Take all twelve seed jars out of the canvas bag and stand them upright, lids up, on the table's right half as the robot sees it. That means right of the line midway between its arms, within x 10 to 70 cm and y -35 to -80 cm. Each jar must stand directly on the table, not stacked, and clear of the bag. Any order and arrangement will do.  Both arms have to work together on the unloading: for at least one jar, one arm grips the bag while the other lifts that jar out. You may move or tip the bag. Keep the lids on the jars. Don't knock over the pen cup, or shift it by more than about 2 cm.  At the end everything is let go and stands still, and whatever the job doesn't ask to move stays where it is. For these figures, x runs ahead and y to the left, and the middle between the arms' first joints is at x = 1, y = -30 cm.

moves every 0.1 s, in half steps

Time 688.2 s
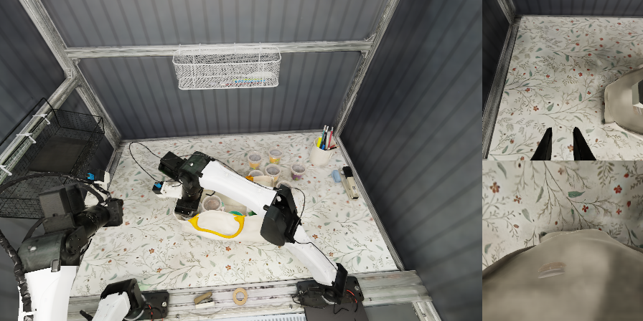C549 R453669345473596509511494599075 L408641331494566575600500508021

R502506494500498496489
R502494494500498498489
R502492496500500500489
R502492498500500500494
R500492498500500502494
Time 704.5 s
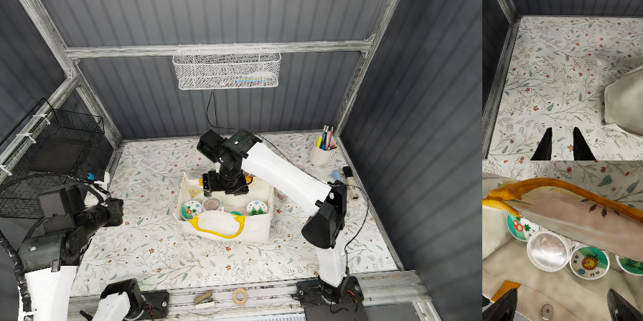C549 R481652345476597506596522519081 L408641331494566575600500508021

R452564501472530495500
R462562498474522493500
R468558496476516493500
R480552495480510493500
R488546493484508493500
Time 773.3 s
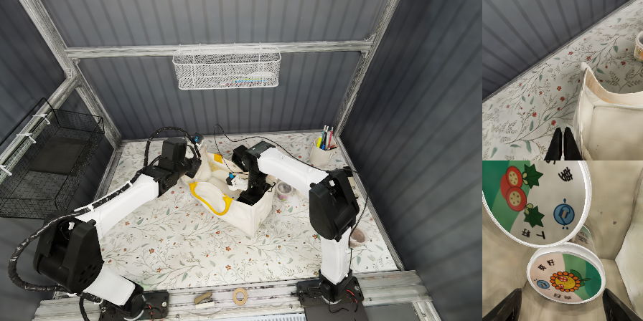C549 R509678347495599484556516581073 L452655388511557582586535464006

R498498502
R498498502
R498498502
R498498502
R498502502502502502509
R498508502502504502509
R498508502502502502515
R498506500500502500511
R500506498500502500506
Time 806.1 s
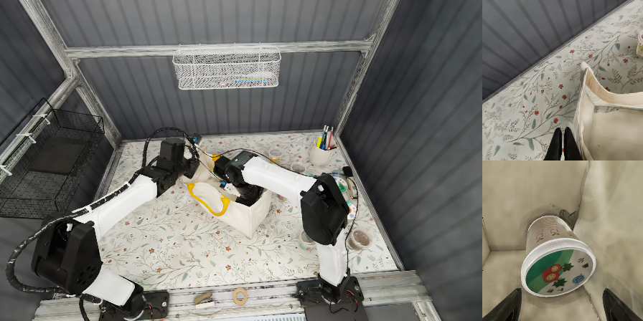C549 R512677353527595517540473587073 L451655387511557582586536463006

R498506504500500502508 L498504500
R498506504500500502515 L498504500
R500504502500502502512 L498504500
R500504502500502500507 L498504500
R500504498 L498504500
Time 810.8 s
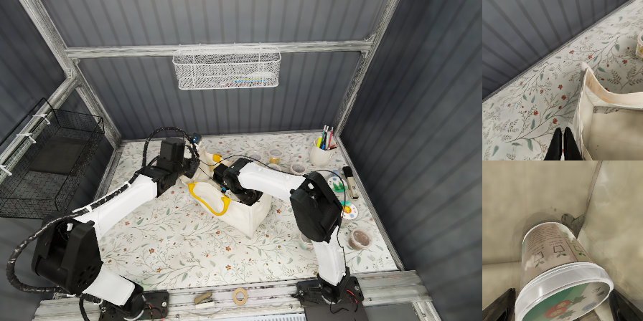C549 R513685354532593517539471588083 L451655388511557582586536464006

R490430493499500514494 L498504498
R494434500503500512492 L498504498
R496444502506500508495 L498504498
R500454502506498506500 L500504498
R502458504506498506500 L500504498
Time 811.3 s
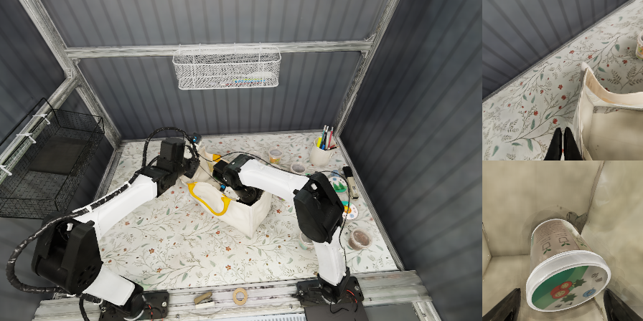C549 R512682352529595515540474588074 L451655388511557582586536464006

R500458506508498506500 L498504498
R498458506508500506500 L498504498
R500462506508500506500 L498504498
R500476504506500504500 L498504498
R502492502 L498504498
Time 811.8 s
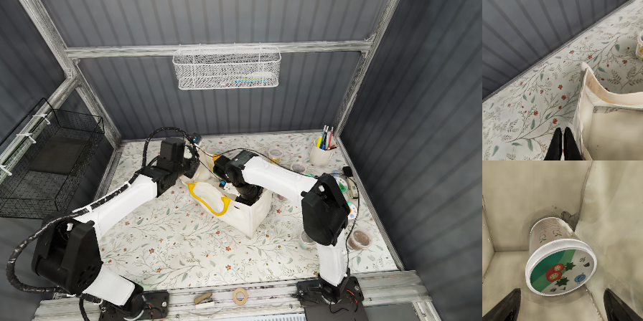C549 R511676353526595518540473587074 L451655388511557582586536464006

L498504498
R500504502 L498504498
R500504502 L498504498
R500504502 L498504498
R500504502 L498504498
R500504502 L498504498
R500504502 L498504498
R500504502 L498504500
R500504502 L498504500
L498504498
R502506504502498494507 L498504498
R502510508503494490507 L498504498
R502510508503496490515 L498504498
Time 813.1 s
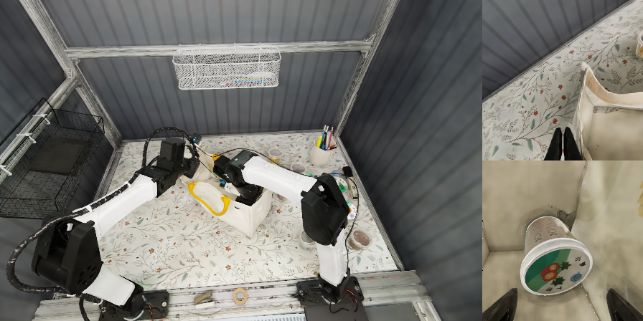C549 R512676354528594519539471587083 L451655388511557582586536464006

R500508504500496494511
R500504500500498496506
R498504496 L498504498
R498502496
R498504496
R498514498
R498526500500500498500
R500536504500502498500
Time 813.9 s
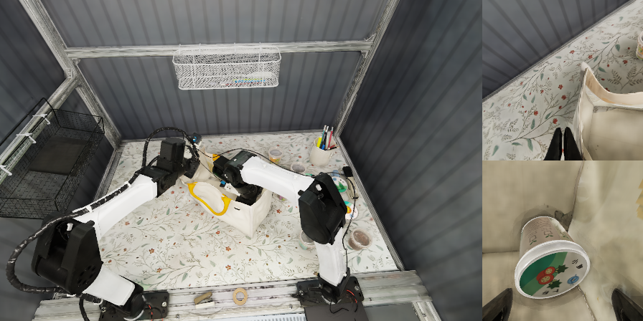C549 R512677355530593521538469587090 L451655388511557582586535464006

R504544506500506496500
R506546506498506496500
R508540508500508498500
R506532506502508500500
R506530506502506500500
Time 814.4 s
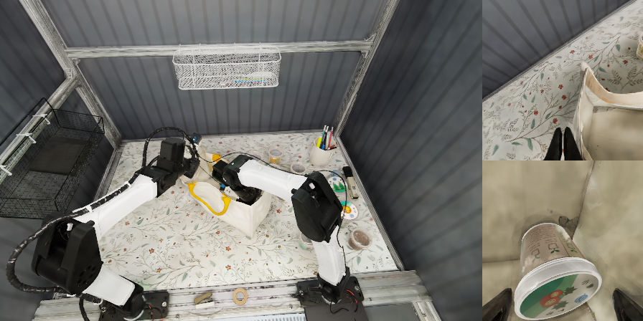C549 R512682356531593519537469588091 L451655388511557582586535464006

R508532504502508500500 L500504498
R508534502500508500500 L502504498
R508532500498510498500
R508532498498512498500
R510526499498512498500
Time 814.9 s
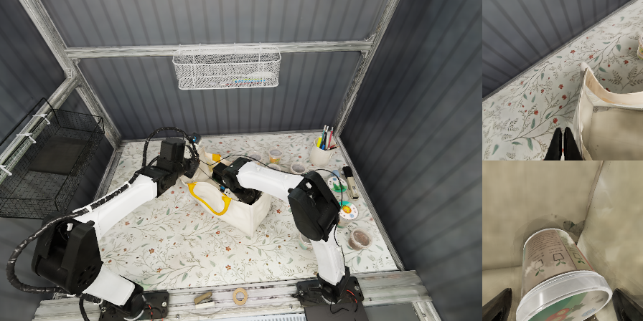C549 R512686356531593519538470587091 L451655388510557582587535465006

R510520501500510500500
R510520501498510500500
R510520499498508500500
R510518499498508500500
R510518501498508500500
R510518499498508500500
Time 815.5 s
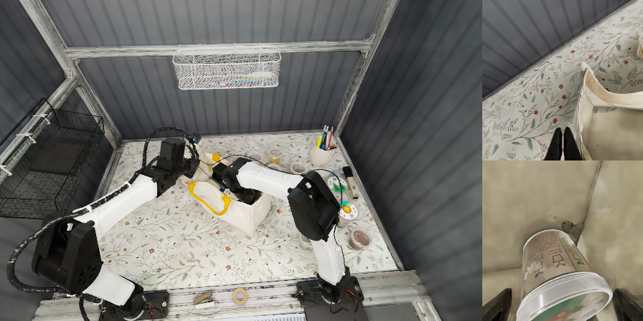C549 R511686356531593519540469587091 L451655388510557582587535465006

R510518499498506498500
R510516499498506498500
R510516499
R510516499
R512516499
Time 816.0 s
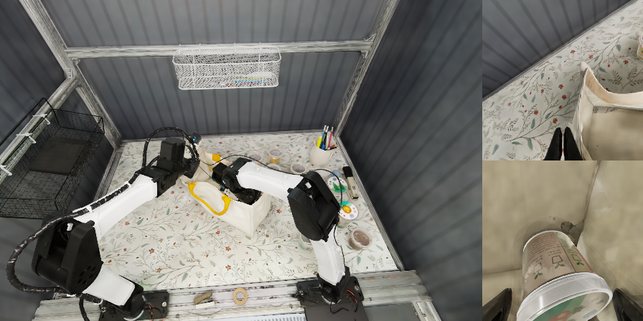C549 R511686356531593519541469586091 L451655388510557582587535465006

R512516497
R512516497
R508508498
R502496502
R500492504
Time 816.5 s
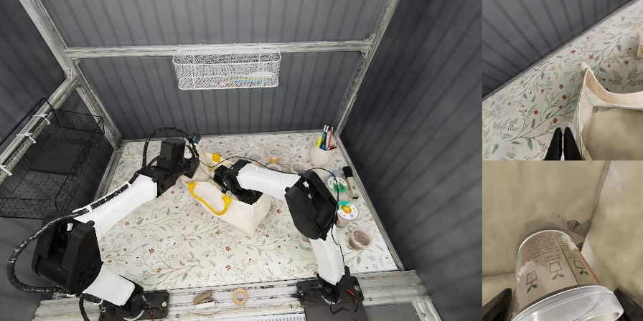C549 R513689355533593516542470586091 L451655388510557582587535465006

R500492504
R500492504
R500492504
R500492504
R500492504
R500492504
R500492502
R500492502
R500492504502500502494
R500492504502500502494
R498492502502500502489
R496494500502498502489
R496494500502498500489
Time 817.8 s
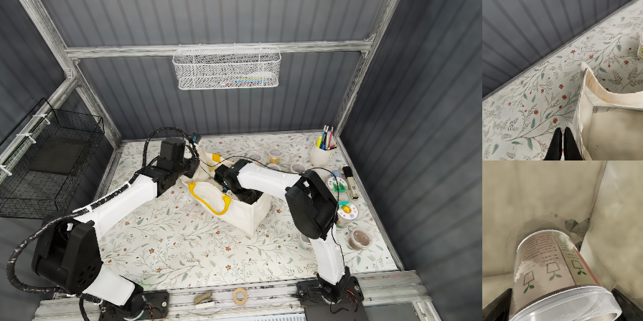C549 R513689355533593516542470586086 L451655388510557582587535465006

R496494500500498500494
R496494500500498500494
R496494500500498502494
R498496500500498500504
R498496500
R498496500
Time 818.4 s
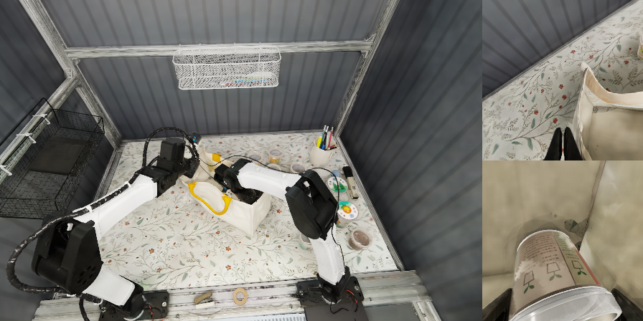C549 R513689356533593516542470586086 L451655388510557582587535465006

hold
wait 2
R496488500504500504500
R494478502508500508500
R492466502517504521500
R492460502524506529500
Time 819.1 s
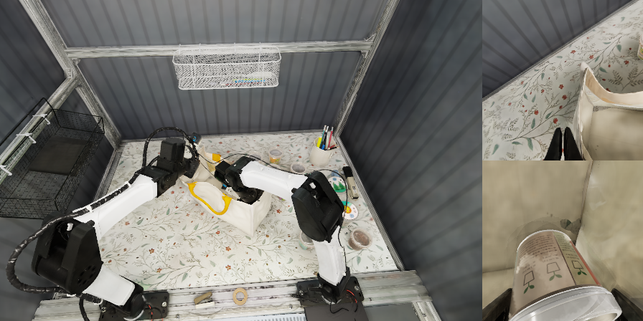C549 R512685356529594519543469585086 L451655388510557582587535465006

R494464498522506529500
R492470498519508525500
R492474500511506515500
R496476498504504504500
R496470496
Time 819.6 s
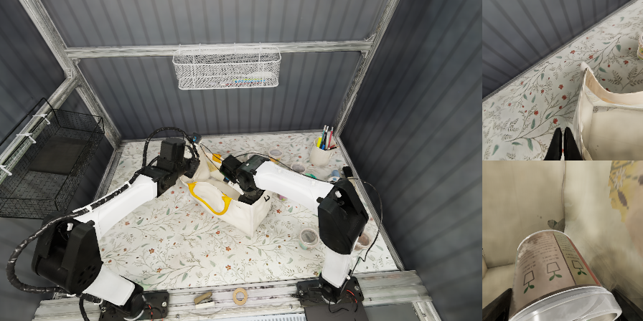C549 R513675356517594531550465579086 L451655388510557582587535465006

R496460494498498500500
R496456494
R498454492
R494450492496498506500
R491448489493496512500
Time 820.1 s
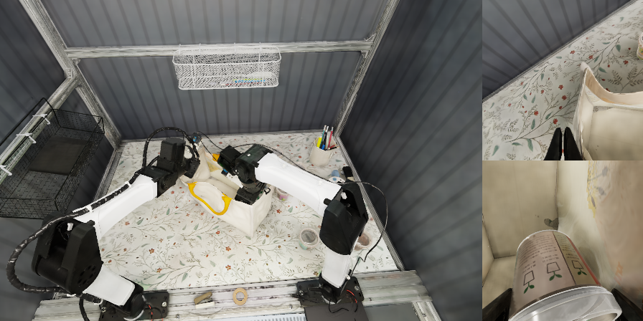C549 R512665356516593532550465579086 L451655388510557582586535464006

R489452485489494515500
R485456481485494519500
R487462479483494519500
R487470477481494519500
R483470481485496521500
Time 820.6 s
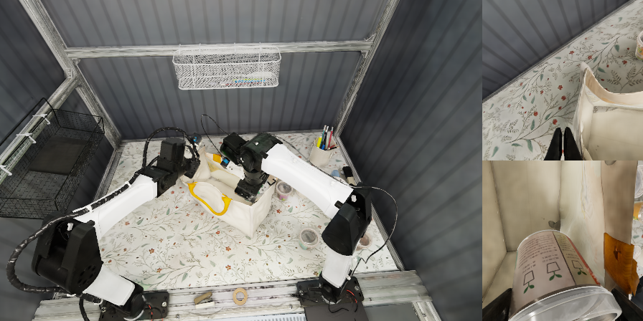C549 R511654355507595529551471581086 L451655388511556582586536464006

R479468485491496524500
R479460485497496524500
R481456487499496524500
R479442489505496526500
R479432489510496529500
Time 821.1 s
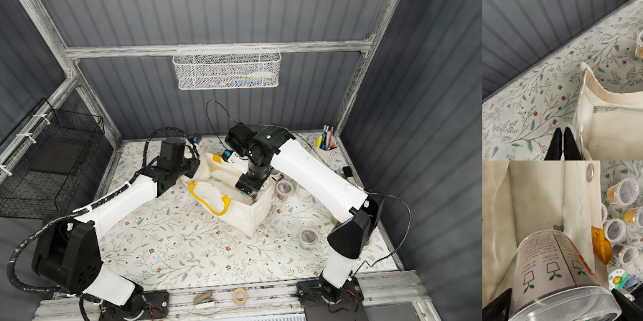C549 R510643353496595531553476581086 L451655388511556582586536464006

R483416487516496533500
R489402483520496537500
R507398490524498535500
R522402497526498531500
R535428512523500521500
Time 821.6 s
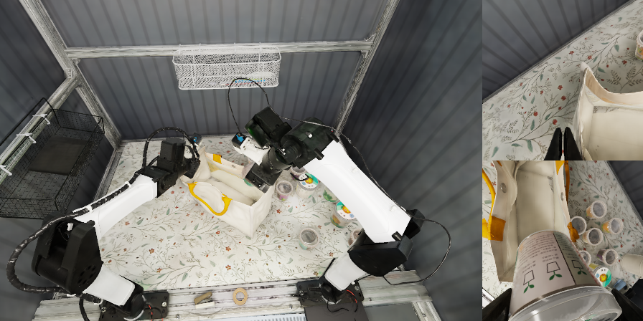C549 R514625350482588544557473578086 L451655388511556582586536464006

R543448526519502511500
R546470537514504503500
R548482541512504499500
R554494541510506495500
R558500539510506493500
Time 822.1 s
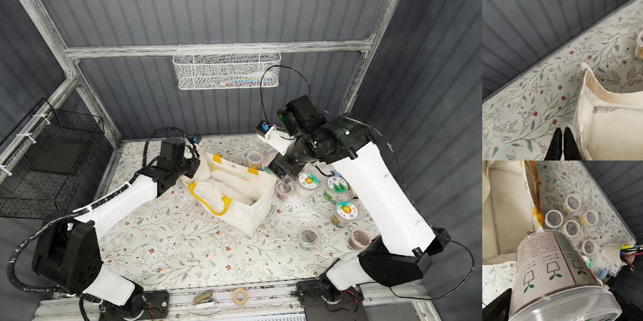C549 R531617353486583554563465570086 L451655388511556582586536464006

R558516537505506488500
R558528539501508486500
R552544539495508484500
R550554537491508481500
R542564532487508481500
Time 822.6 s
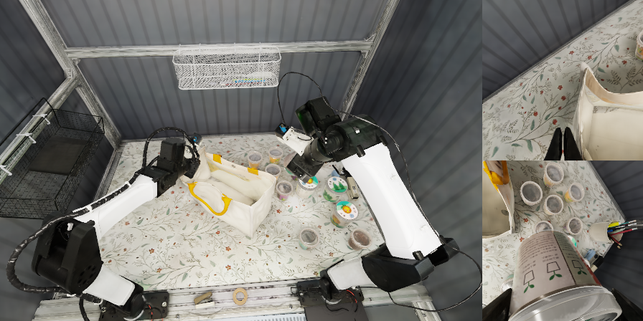C549 R545622356500585552564460565086 L451655388511556582586536464006

R539570528485510483500
R533578522483510483500
R529584520481512483500
R523588515479512483500
R521590515477512485500
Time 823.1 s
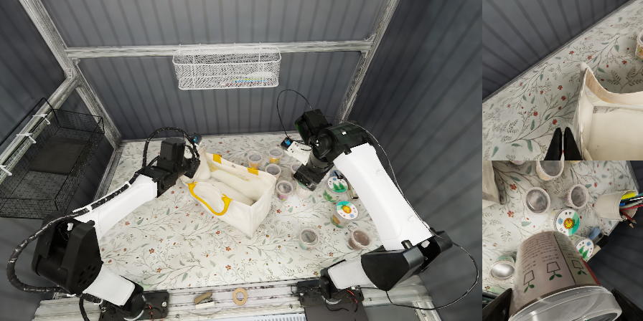C549 R555634355517590539563459566086 L451655388511556582586536464006

R517598515475514485500
R517604513471516484500
R511606511471516484500
R509606511471518486500
R506602508475516489500
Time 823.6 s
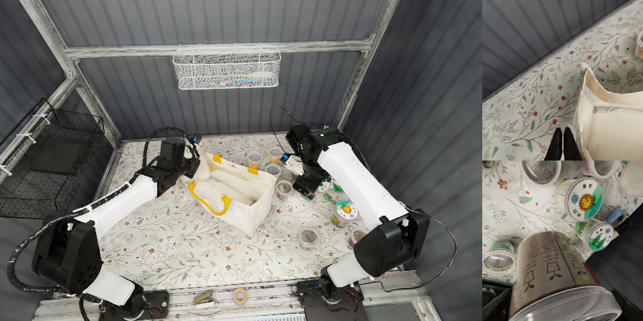C549 R560650353531593520562465570086 L451655388511556582586536464006

R504600508476516491500
R499596510482514493500
R497594510488512495500
R497594512494510498500
R495592512496508500500
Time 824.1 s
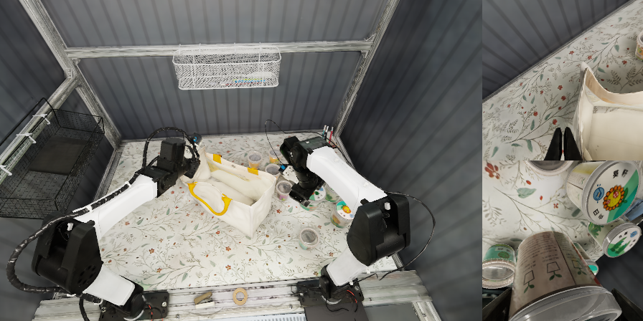C549 R561666353537592508564468570086 L451655388511556582586535464006

R493590518500506502500
R491590520502504504500
R491584520502504504500
R491576520502504504500
R493568516
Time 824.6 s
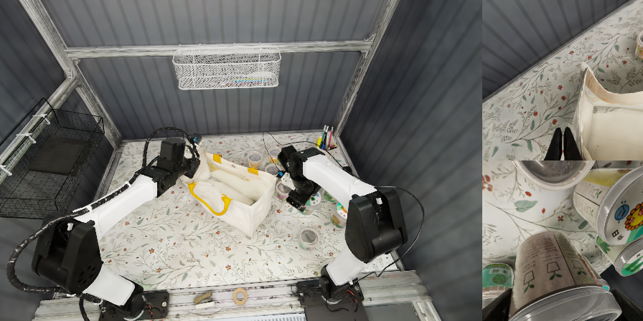C549 R560677355537593510565467569086 L451655388511556582586535464006

R493562512
R496558506
R496554502496504502500
R498546498494504502500
R500544494492504500500
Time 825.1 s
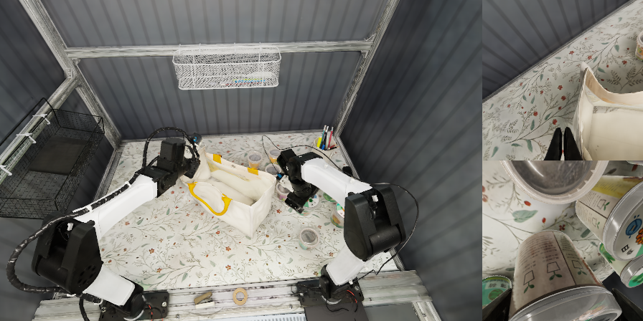C549 R560681356536593511565467568086 L451655388511556582586535464006

R500546492492504500500
R503548486490504499500
R503550484488504499500
R503542488488504499500
R501538490490504499500
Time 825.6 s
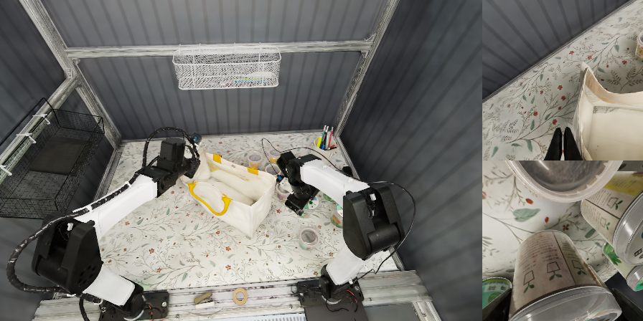C549 R560684355537593509565467569086 L451655388511556582586535464006

R500534492492504500514
R500532492492504500505
R500532492492504500500
R498534492492504502500
R498530492492504502500
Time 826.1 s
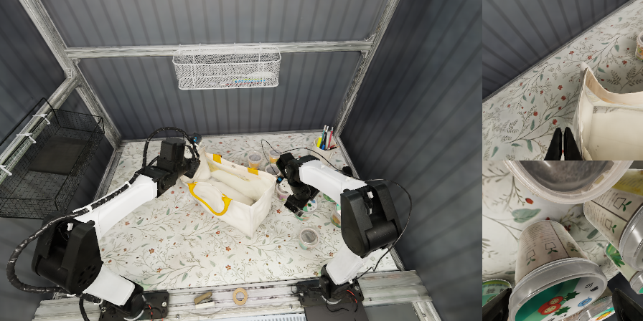C549 R561686355538592507565468569090 L451655388511556582586535464006

R498522494496502502500
R496510498
R496504498
R496502498
R496500498
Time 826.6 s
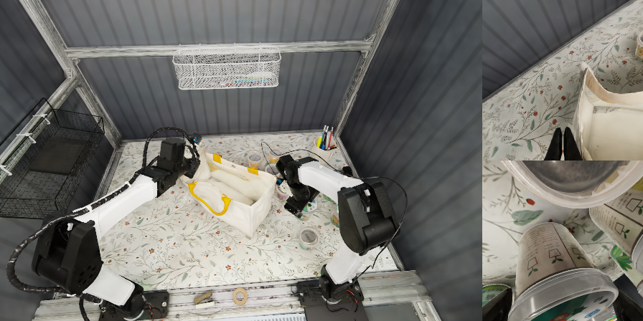C549 R561688354538592506565469569090 L451655388511556582586535464006

R498500496
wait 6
R494484496498500500500 L498500500500500500514
R490472491 L498500500500500500507
R484448491 L500498500500500500512
R480424497 L513470513510502493506
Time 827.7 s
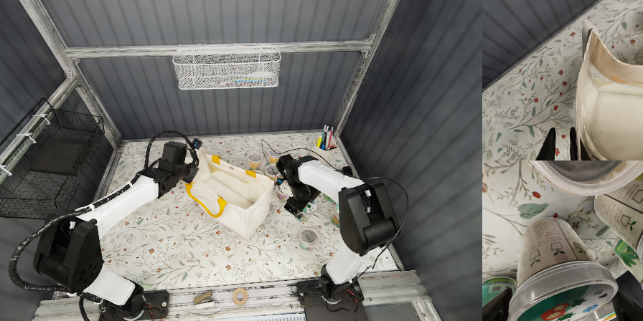C549 R560685353537593503566471569090 L448662385504564577584539463017

R482404501508500500500 L525450519517506485513
R488396499512500501500 L527444523519506483509
R498412494510500499500 L527444523519506481505
R500414494512500499500 L529438520517506483500
R500412496512500497500 L533428516517506483500
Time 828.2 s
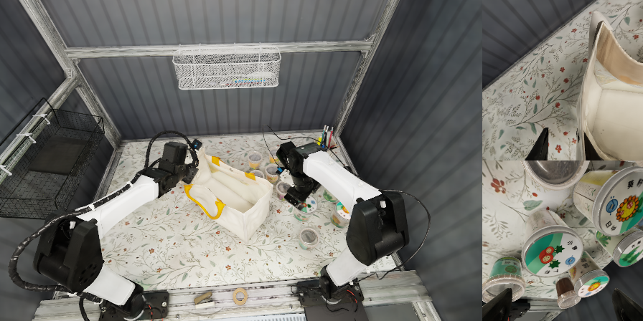C549 R558669353534593509568468567090 L447662384503565576584540463028

R498418502514498497500 L537412514517506481500
R498428506516498497500 L545392516521506479500
R502454504510498497500 L549368523525506477500
R504472504506500494500 L547350527531506476500
R504480506506500494500 L542360530533504476500
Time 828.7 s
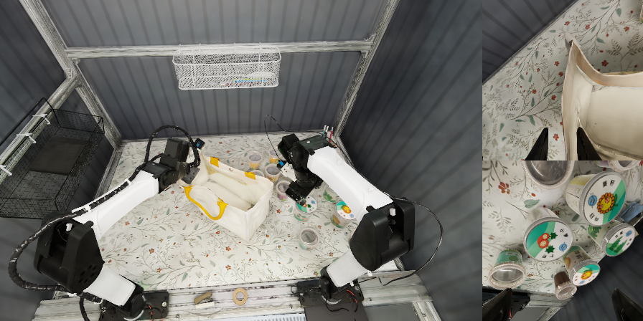C549 R557661353533594513568467565090 L449660381502570571582539459028

R502482508506500494500 L530364532533504476500
R501482510508500494500 L520366531533504476500
R501482512508498494500 L516358533535504474500
R501486512508498496500 L518356535539504474500
R502490508506500496500 L518362535539504474500
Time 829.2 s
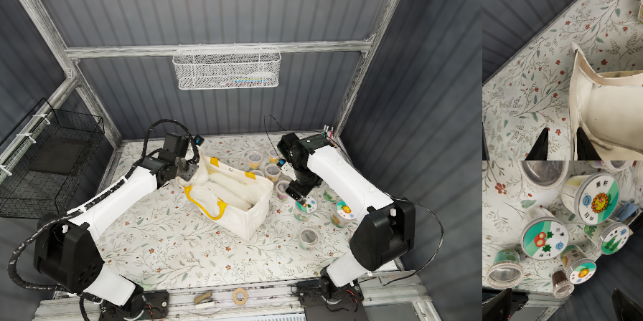C549 R558659353535593515567464565090 L449656380501572569582539458028

R500494504 L518362535541504474500
R500496504 L522362535542504472500
L522358537544506472500
L524358537544506472500
L524360537544506472500
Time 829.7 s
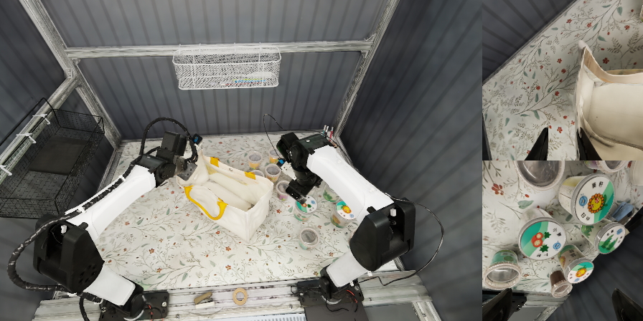C549 R558659354536592516567463564090 L448655380501573568582538458028

L526364537544506472500
L524360537544506472500
L524360537545506474500
L526360537545504474500
L526362535545504474500
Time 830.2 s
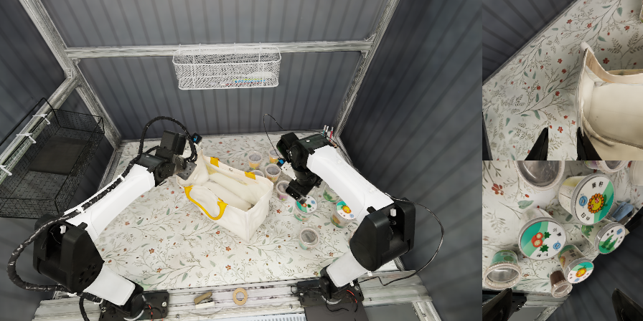C549 R558659354536592516567463564090 L447654380501573568582538458028

L526362535546506472500
L528362536544506472500
L528362536546506472500
L522368535543504476500
L514398531535502480500
L510438529523500487500
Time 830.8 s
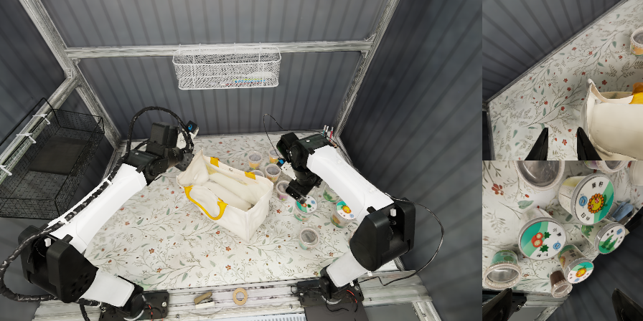C549 R558659354536592516567463564090 L449639382508563577584537461028

L511470527515500491500
L511478525512500493500
L511480523512500493500
L511480523512500493500
L509480523512500493500
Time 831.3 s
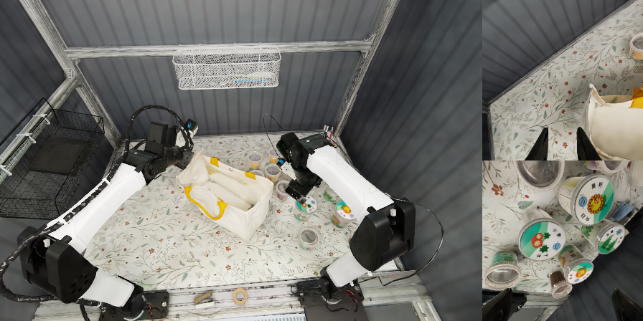C549 R558659354536592517567463564090 L449638383509561579585537462028

L507484520510500495500
L505490516508500496500
L503496510
L502502504
L500504500
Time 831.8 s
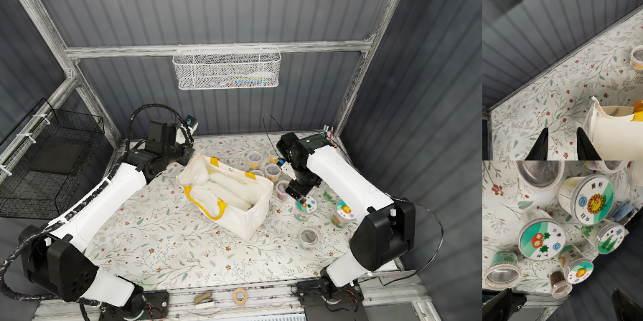C549 R558659354536592517567463564090 L450635385511557582586536464028

L500506498
L500508498
L500508498
L498508498
L498508498
L498506498
L498506498
L500506498
L498506498
L500506498
L500506498
L500506498
L498506498
L498506498
L500506498
L500504498
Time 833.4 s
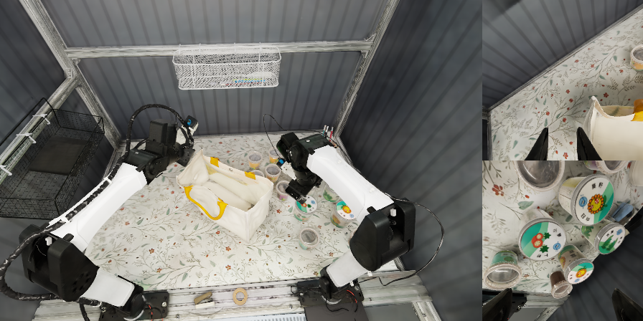C549 R558659354535592517567463564090 L450636385511557582586536464028

hold
hold
hold
hold
hold
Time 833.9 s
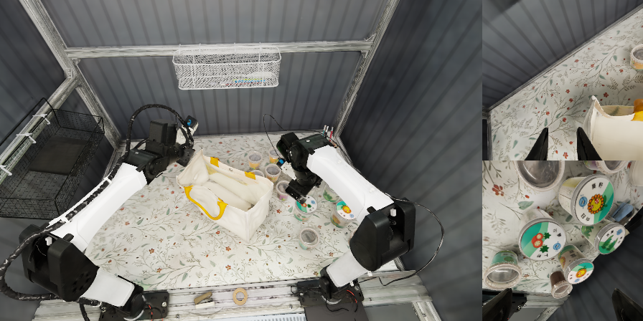C549 R558659354535592517567463564090 L450636385510557581586536464028

done
